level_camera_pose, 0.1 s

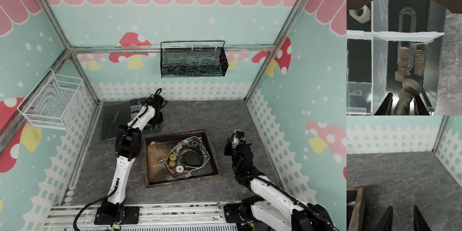R 326 739 418, 9 33 94, 100 -2 -9, 27. L -110 849 608, -6 96 28, 98 0 20, 27. Camera 886, 1 79 62, 100 -1 0
R582685354509533594600498491027 L472712402494596528598500520027

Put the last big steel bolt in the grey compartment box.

R583686350518544588598499480026 L473697403497592538598495520028
